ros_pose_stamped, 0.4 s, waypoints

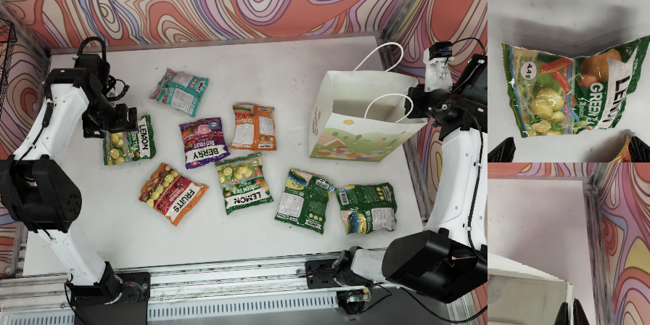R 383 -461 251, 67 -8 -73, -4 -100 7, 3. L 406 278 92, -1 0 -100, 10 -100 0, 90. Camera 31 -43 890, 31 -2 -95, -7 -100 0
right_pose: {position: {x: 0.3829, y: -0.4611, z: 0.2513}, orientation: {x: 0.931, y: -0.008, z: 0.362, w: 0.040}}
right_gripper: {position: 0.0031}
left_pose: {position: {x: 0.4062, y: 0.2783, z: 0.0917}, orientation: {x: -0.999, y: -0.049, z: 0.007, w: 0.002}}
left_gripper: {position: 0.0903}

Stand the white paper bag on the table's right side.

right_pose: {position: {x: 0.3832, y: -0.4596, z: 0.2549}, orientation: {x: 0.930, y: -0.005, z: 0.366, w: 0.035}}
right_gripper: {position: 0.0017}
left_pose: {position: {x: 0.4060, y: 0.2783, z: 0.0917}, orientation: {x: -0.999, y: -0.049, z: 0.007, w: 0.002}}
left_gripper: {position: 0.0912}
